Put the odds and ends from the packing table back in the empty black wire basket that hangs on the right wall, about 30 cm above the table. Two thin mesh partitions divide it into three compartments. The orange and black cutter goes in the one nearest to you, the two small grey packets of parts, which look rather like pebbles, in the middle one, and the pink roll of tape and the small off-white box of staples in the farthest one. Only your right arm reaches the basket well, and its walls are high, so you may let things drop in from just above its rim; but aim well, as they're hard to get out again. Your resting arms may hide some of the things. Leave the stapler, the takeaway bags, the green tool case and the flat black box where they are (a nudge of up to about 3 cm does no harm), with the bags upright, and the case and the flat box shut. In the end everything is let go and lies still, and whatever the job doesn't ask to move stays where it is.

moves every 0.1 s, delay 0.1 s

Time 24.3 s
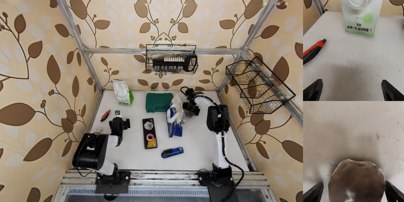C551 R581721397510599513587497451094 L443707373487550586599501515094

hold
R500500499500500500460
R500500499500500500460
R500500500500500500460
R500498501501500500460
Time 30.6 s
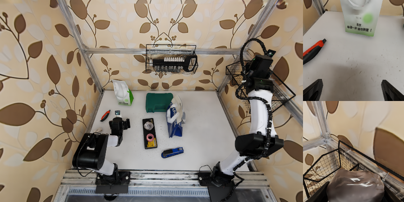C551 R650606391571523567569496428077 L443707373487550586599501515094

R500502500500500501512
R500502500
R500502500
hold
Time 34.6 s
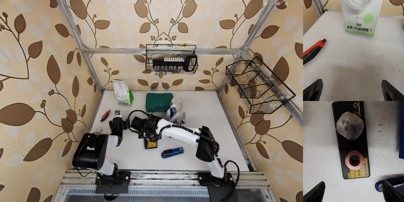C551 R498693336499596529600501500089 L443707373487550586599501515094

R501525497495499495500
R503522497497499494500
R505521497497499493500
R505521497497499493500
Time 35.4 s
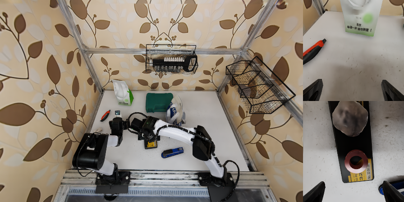C551 R498700335501597525600498500089 L443707373487550586599501515094

R503500499
R502499499
hold
hold
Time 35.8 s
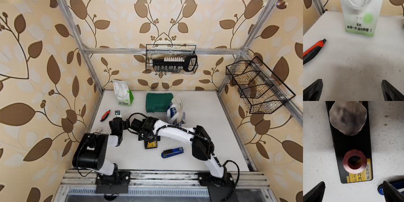C551 R498700335502597524600497500089 L443707373487550586599501515094

hold
R501499501
R500499502
R500499502
hold
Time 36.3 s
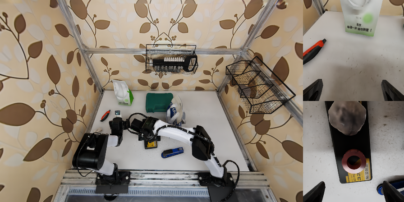C551 R499700335503597524600497501089 L443707373487550586599501515094

hold
R500509505
R499518510500501501500
R499529512
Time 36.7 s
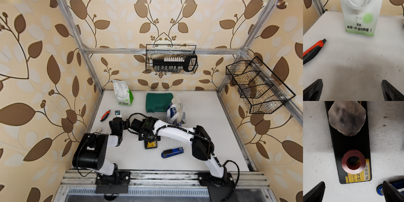C551 R499701335504597525600496501089 L443707373487550586599501515094

R498536515
R496533513
R493526511501501503500
R491514508501500504500
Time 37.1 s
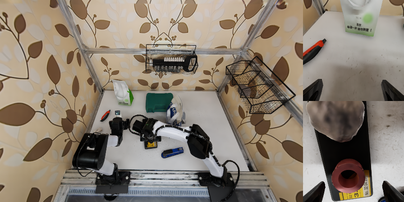C551 R501711338506597524600494500089 L443707373487550586599501515094

R492507506501500504500
R494504505
R497504503
R498504502
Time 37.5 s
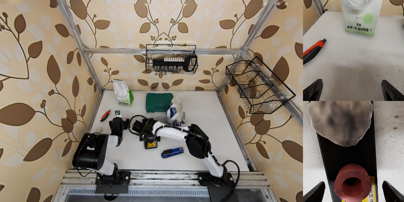C551 R499712339503597525600496500089 L443707373487550586599501515094

R498504502
R498502502
R498502501
R499502500
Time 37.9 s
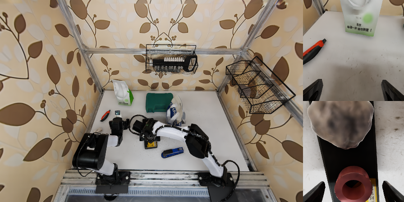C551 R499713340503597525600497500089 L443707373487550586599501515094

R499501499
hold
hold
hold
R500501499499500500483
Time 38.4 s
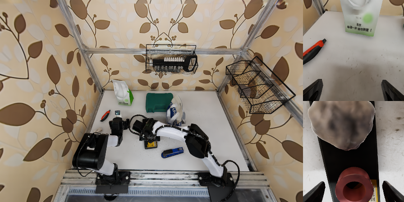C551 R499713340502597525600497500089 L443707373487550586599501515094

R501502499499499500483
R501502500499499500460
R501501500500499500460
R500500501500500500460
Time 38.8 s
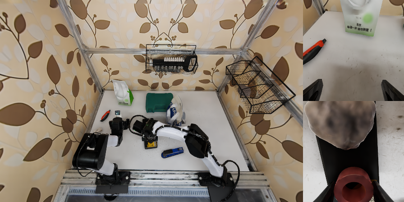C551 R499714340503597524600497501052 L443707373487550586599501515094

R499499500500500500460
R499499500500500500460
R499499500500500500460
R499487499
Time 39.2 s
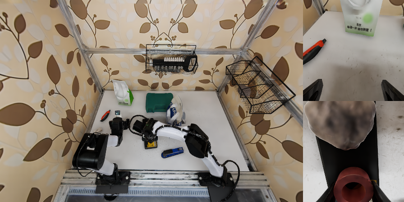C551 R499714340503597524600497501052 L443707373487550586599501515094

R499475498
R500449496504499500490
R501427495507499501490
R506409496513499501490
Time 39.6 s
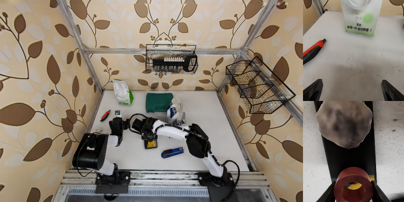C551 R498707340503597524600497501052 L443707373487550586599501515094

R509393495519498501490
R513383495525497502490
R517382497527497501490
R524386500530498501490
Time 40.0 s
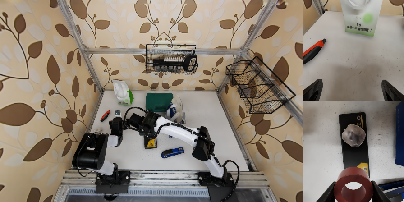C551 R497678339498591541600500505052 L443707373487550586599501515094

R529390504531498501490
R541396510532499499490
R549395516533500500490
R562401524531504499490
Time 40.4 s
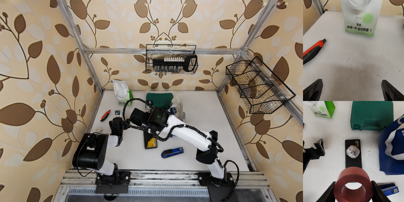C551 R503652342496577563600498508052 L443707373487550586599501515094

R569406529528506498490
R577416535525509498490
R583425539523511497490
R585435539521511497490
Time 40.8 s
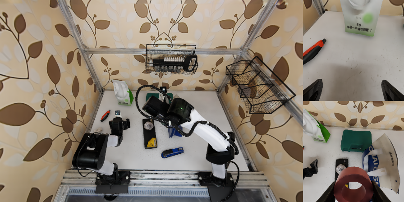C551 R523630352503563578600494501052 L443707373487550586599501515094

R582440538521510499490
R579447539520509500490
R577449540520509501490
R574451541520508501490
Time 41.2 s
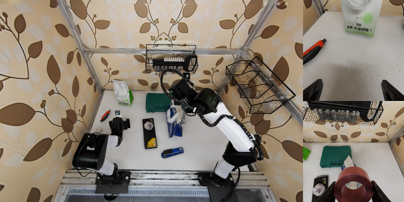C551 R551620365517552584599489487052 L443707373487550586599501515094

R571453540519507502490
R568455540518505502490
R566455539518504502490
R566455538519503502490
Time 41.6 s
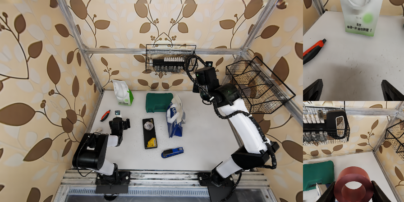C551 R578613380530543585595488472052 L443707373487550586599501515094

R565455537519503502490
R565456538519503501490
R564459540519503500490
R563465544518504499490
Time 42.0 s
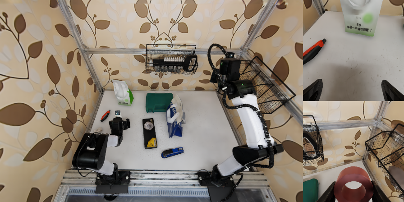C551 R605608392540535585592491461052 L443707373487550586599501515094

R563468544518505498490
R562472541518506498490
R560475538518506498490
R553479532517506497490
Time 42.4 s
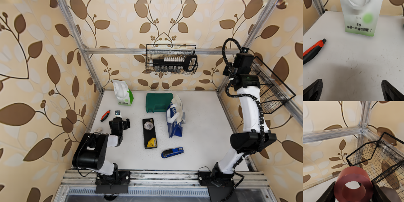C551 R629611406550530581586492450052 L443707373487550586599501515094

R547481528516506497490
R537480522515505497490
R531477518515505497490
R523473512514504497490
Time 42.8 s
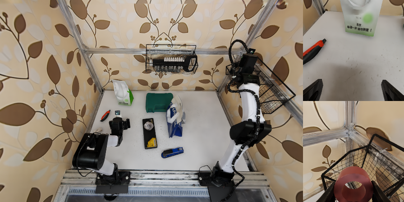C551 R645617414556527578582492443052 L443707373487550586599501515094

R518473508513503497490
R512477504510502498490
R508479501509501498490
R504481500507501499490
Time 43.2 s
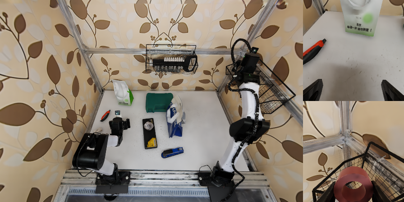C551 R648614417558522578581494442052 L443707373487550586599501515094

R503482499507501499490
R503482499507501499490
R502483498507501499490
R502483498506501499490
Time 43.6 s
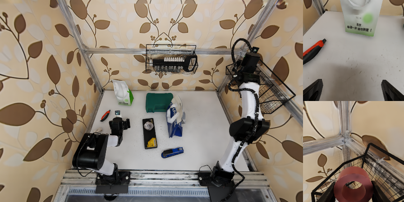C551 R649614417558521578581495441052 L443707373487550586599501515094

R501485499506500499490
R499487499505500499490
R499491499503500499490
R498494499
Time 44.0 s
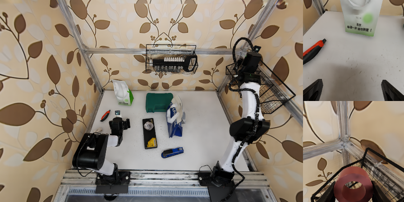C551 R650611417559518579580496441052 L443707373487550586599501515094

R498496498
R499497498
R499498498
R499499498
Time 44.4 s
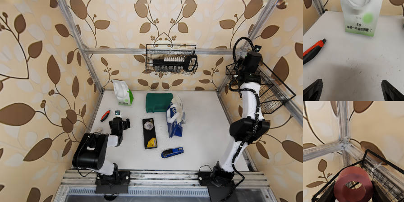C551 R650611417559517579580496441052 L443707373487550586599501515094

R499499499
R499499499
R499499498
R500499498
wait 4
R499499499500500500530
R499499499500500500530
R500499499500500500526
hold
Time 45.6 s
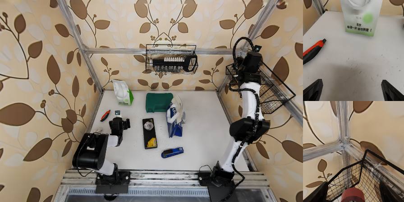C551 R650611417559517579580496440081 L443707373487550586599501515094

hold
hold
hold
R488498494499498501500
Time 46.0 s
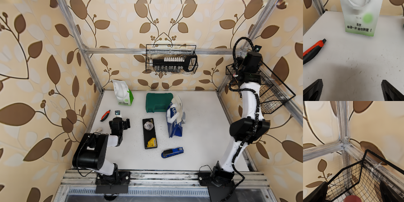C551 R650611417559517579580496440081 L443707373487550586599501515094

R477497490497495502500
R455496479494491503500
R434498474492487504500
R418504470489484505500
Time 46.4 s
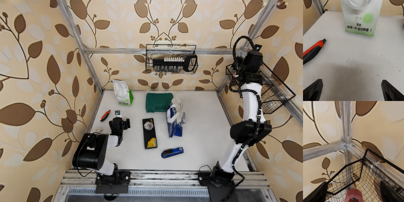C551 R640606411554519582584495445081 L443707373487550586599501515094

R414509469488484506500
R417518469486485506500
R420526470485486505500
R421533471484487504500
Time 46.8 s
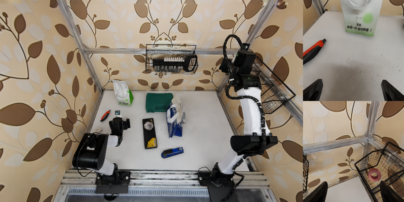C551 R610602400536526589593496463081 L443707373487550586599501515094

R422534470484488503500
R423533469485489502500
R424532468486490501500
R426532467486491500500
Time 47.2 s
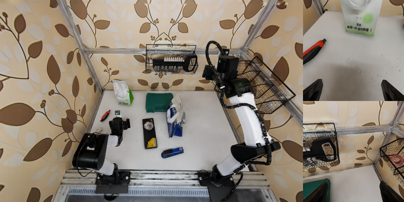C551 R582606390519536591598496481081 L443707373487550586599501515094

R426532468487492499500
R427532468487492499500
R428530469488493499500
R427537473487493498500
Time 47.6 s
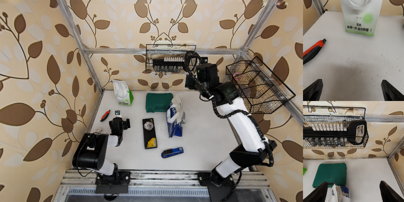C551 R555610377504543590600496497081 L443707373487550586599501515094

R426547475485493497500
R428557476483494496500
R430562476482494496500
R435568478481495495500
